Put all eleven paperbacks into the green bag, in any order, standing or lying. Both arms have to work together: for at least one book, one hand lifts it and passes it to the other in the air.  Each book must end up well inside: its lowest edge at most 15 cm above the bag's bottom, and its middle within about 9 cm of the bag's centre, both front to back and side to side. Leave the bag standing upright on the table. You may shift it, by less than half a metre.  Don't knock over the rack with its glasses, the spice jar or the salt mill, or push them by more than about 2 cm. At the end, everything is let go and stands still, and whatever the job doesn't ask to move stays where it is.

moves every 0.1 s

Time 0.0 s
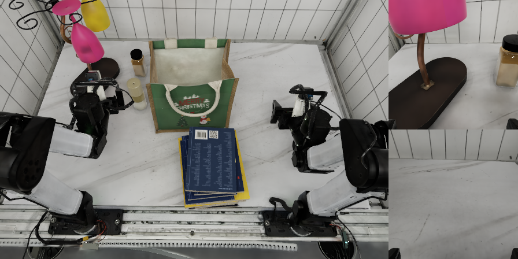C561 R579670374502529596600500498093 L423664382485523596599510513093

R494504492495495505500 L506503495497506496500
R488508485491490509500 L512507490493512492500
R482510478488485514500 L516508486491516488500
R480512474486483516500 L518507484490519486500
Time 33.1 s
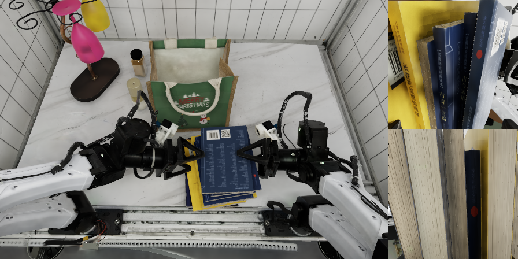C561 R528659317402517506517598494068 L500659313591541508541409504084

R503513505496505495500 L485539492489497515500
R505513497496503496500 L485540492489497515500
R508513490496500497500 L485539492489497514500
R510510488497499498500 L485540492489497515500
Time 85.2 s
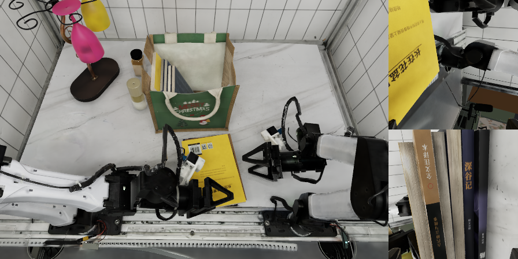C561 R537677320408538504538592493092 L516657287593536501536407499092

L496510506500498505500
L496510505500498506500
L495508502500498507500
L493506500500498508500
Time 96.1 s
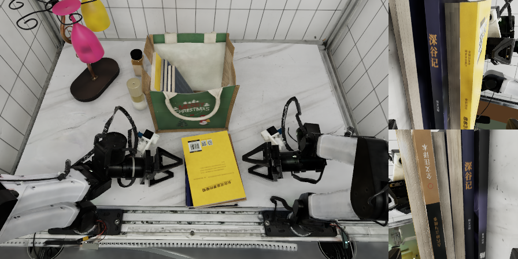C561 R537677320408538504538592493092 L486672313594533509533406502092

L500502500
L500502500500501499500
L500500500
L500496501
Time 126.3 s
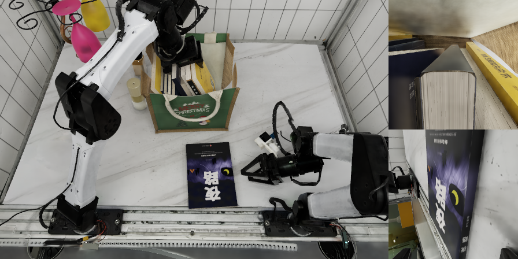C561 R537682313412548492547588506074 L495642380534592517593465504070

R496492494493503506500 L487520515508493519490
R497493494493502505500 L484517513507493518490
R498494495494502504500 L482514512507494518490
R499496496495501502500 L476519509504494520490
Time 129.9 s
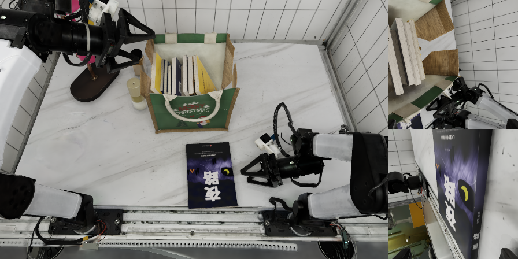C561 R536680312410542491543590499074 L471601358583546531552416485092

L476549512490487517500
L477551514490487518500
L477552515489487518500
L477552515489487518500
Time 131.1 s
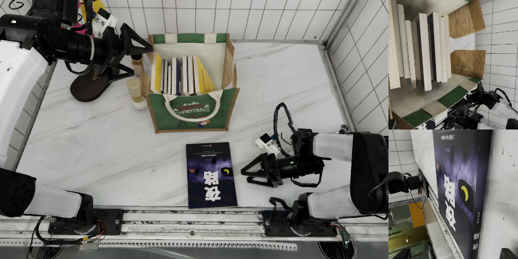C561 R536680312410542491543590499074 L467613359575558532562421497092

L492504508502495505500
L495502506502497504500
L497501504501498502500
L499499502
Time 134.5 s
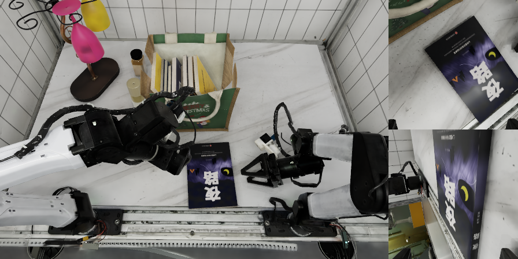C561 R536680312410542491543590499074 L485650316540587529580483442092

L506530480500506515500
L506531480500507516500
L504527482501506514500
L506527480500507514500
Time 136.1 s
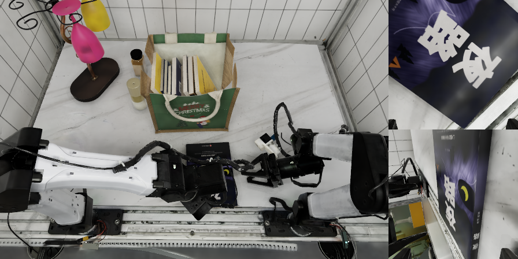C561 R536680312410542491543590499074 L497676299520596519565501424092

L488513499503498505500
L487514499503499506500
L487514499503499506500
L487512499502499506500
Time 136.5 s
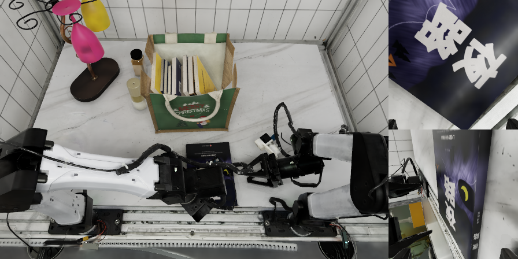C561 R536680312410542491543590499074 L497678298519596519565502424092

L488509499503499505500
L489507500503499504500
L489507500503499504500
L489506500503498505500
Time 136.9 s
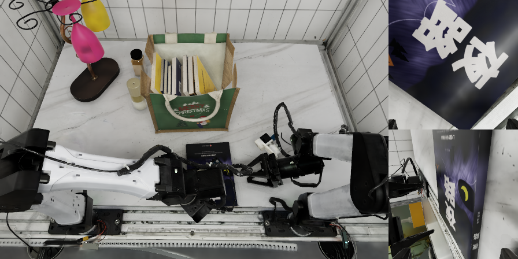C561 R536680312410542491543590499074 L497679298519596519565502424092

L489505501503498505500
L490504501502499504500
L491504501501499504500
L493503501501499503500
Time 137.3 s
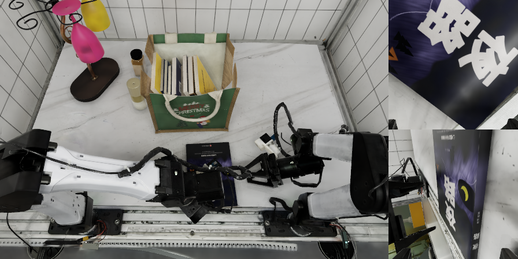C561 R536680312410542491543590499074 L495680298516597521565506425092

L496500500
hold
hold
hold
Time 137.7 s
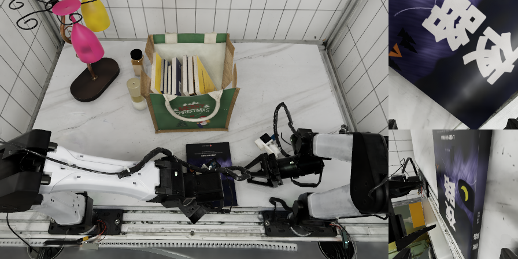C561 R536680312410542491543590499074 L494680298514597521566507425092

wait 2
L501503499
L501506497
L501506497
L503507497
L504507497
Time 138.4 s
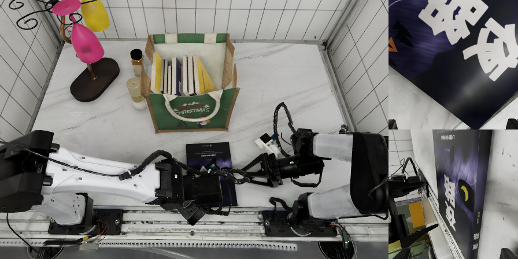C561 R536680312410542491543590499074 L493682297513597521565508425092

L505507498
L505508498500501498500
L505508498
L505507498
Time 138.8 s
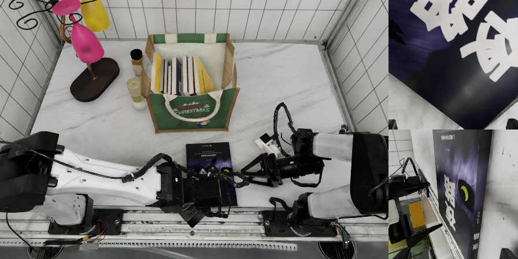C561 R536680312410542491543590499074 L493684296513597521565508424092

L505507499
L505508500
L505506500
L505507500
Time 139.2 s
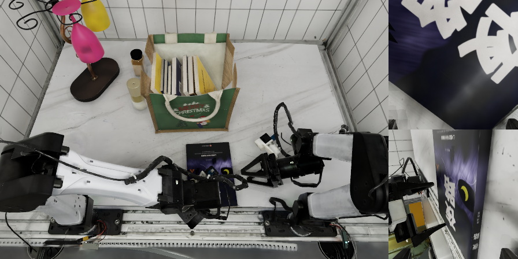C561 R536680312410542491543590499074 L492686296513597521565508424092

L506507501
L505507501
L504507501
L505508501
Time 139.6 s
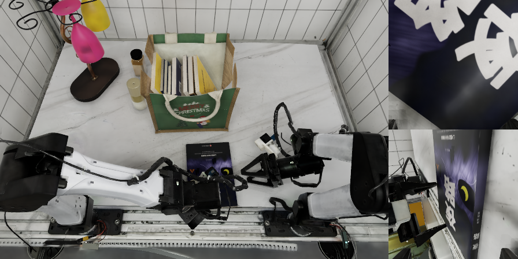C561 R536680312410542491543590499074 L493688296514597521565507424092

L503508501
L501511501
L499513501
L498514501
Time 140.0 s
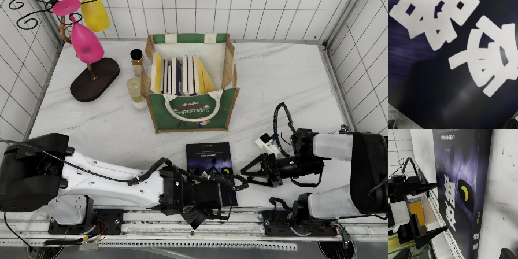C561 R536680312410542491543590499074 L495688296518596521565505424092

L500500500500500500500
L500500500500500500500
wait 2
R500500504 L493500501499501504500
R500500508 L487499503499502507500
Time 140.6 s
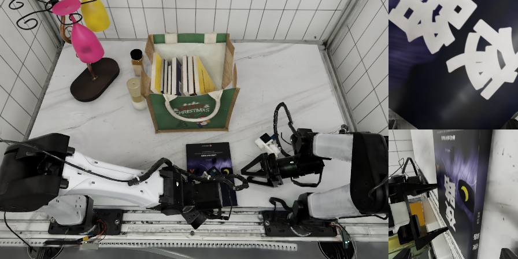C561 R536680312410542491543590499074 L496688296518596521565504424092

R501500511 L491498510499503506500
R500501511499499501500 L495498515500505504500
R500501511 L497498521500504503500
R500501510 L500499523500505501500
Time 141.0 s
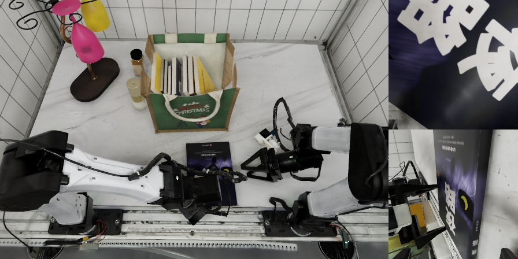C561 R537680316410542491543590499074 L494688299516597520563506423092

R500500510 L500499526501503501500
R500501509 L501499528502503501500
R500501510 L501499529503502501500
R500501510499499502500 L500499534504500501500
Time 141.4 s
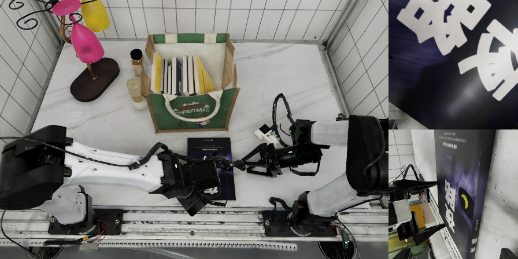C561 R537680319410542491543590500074 L494688304516597518561504421092

R500501510 L503500531504497501500
R500500510 L506500528504494500500
R499499508 L509499524505493500500
R499499508497499502500 L509499522506492500500
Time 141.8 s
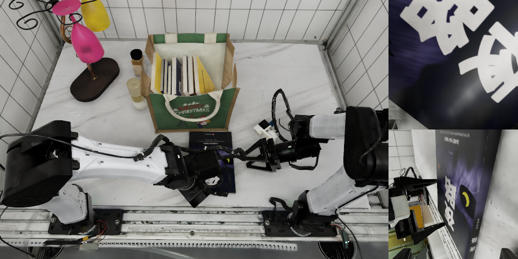C561 R537680324410542490542591502074 L495688309515597519563506423092

R499500508497499502500 L507498523508492500500
R499500509497499502500 L504497525509492500500
R499500505497500502500 L502497526510493500500
R499499501497500502500 L501497528510493500500
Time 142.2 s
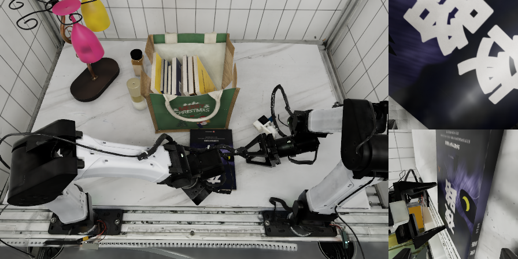C561 R537680327410542490542591502074 L496687311514597522566508425092

R499500497497500502500 L500498527509493499500
R499500497497500502500 L500498526508493499500
R499500497497500501500 L500497526508493499500
R498500497497500501500 L500497525507494499500
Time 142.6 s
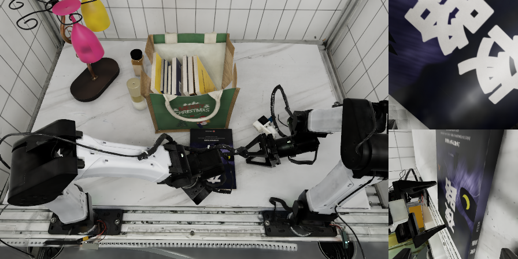C561 R537680327410542489542591502074 L496687312513596523566509425092

R499499498497500501500 L501494525506494499500
L502491524505494498500
L502489523503495498500
L502486522501495498500
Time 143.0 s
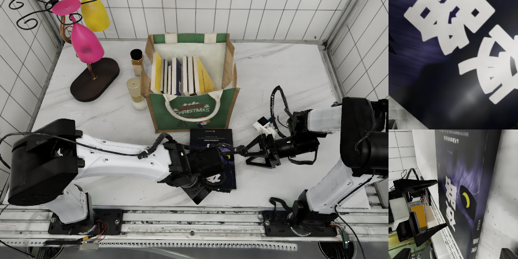C561 R537680326410541488541591499074 L496687312513597521566507425092

L501481520497496499500
L500478519494496499500
L500476519492497499500
L500477518492497498500
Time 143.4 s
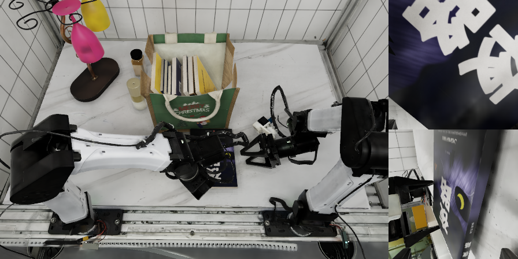C561 R537680327409541488541591499074 L496683312513599510566498425092

L499482518496497499500
L500485520499497499500
L501487521502496498500
L503487523502496498500
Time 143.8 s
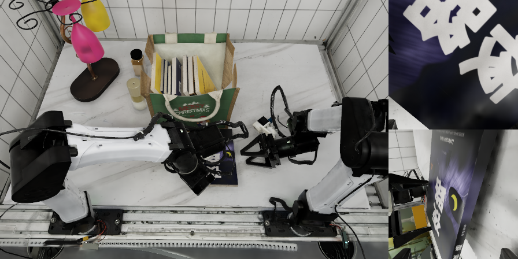C561 R537680327409541488541591499074 L496680312513599503566493425092

L505487525503495497500
L506486527503495497500
L506487527505495496500
L506489526506495497500
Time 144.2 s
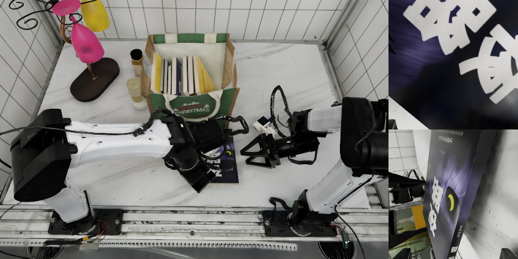C561 R537680327409541488541591499074 L496678312513599499567491426092

L505491526507495497500
L505491526507495497500
L505492526507495497500
L505492526507495497500
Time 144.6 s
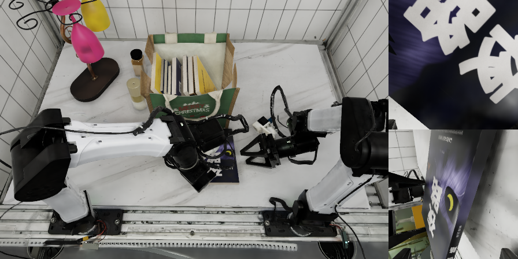C561 R537680326409541488541591499074 L496677312514599499567490426092

L505493525507495497500
L503495524507495498500
L502495524507495498500
L503495524508495498500
R493500506501503502500 L503495524508495498500
R485500511501506505500 L502496524508495498500
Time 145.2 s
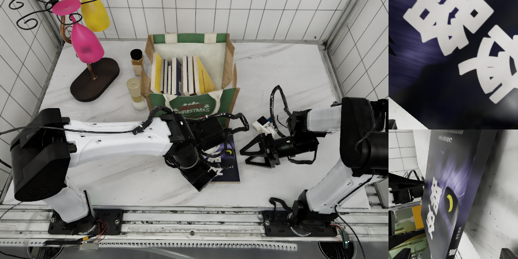C561 R536680327409540488541591499074 L497677313515599498566489426092

R480499510502507506500 L502495524508495498500
R479498508501507507500 L502496524508495498500
R480496508502505507500 L502496524508495498500
R480496509502504507500 L503495524508495498500
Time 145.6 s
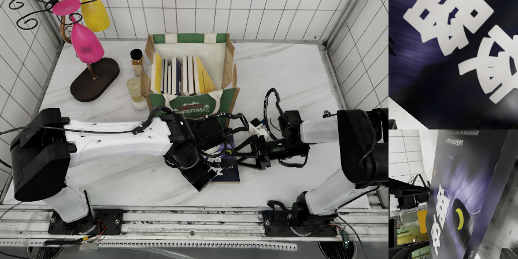C561 R529680326407536491536593497074 L497677313515599498566489426092

R481497507502503506500 L502495524508495498500
R482497505502503505500 L502496524508495498500
R484497504502502503500 L502496524508495498500
R486497502502502502500 L502495524508495498500
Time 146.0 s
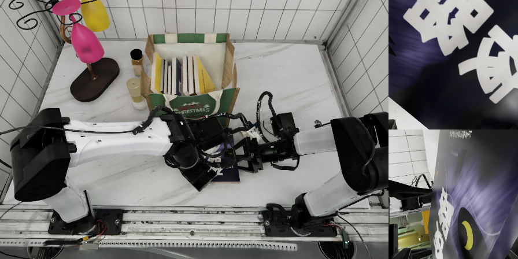C561 R524681325406533490533594495074 L497677313515599498566489426092

R491497502503501501500 L502496524508495498500
R497499501503501501500 L503496524508495498500
R500499504503502500460 L502496524508495498500
R501500503503502500460 L502496524508495498500
